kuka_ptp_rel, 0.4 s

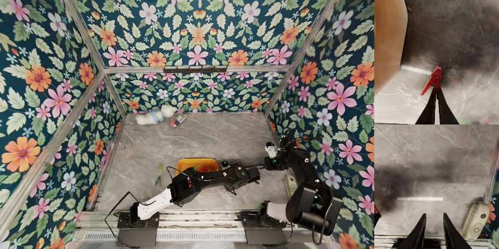R joints -22 76 51 -55 -5 -21, 238 -385 106, 20 1 -98, 0 -100 -1, 31. L joints -75 143 124 -63 -12 -92, 171 -179 30, 22 -5 -97, 30 -95 12, 4. Camera -109 54 904, 63 1 -77, 0 -100 -1

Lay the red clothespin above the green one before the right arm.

R: GRIP(30.1)
L: PTP_REL {A1 0.05, A2 -0.10, A3 0.01, A4 0.01, A5 0.07, A6 0.04}
L: GRIP(18.8)
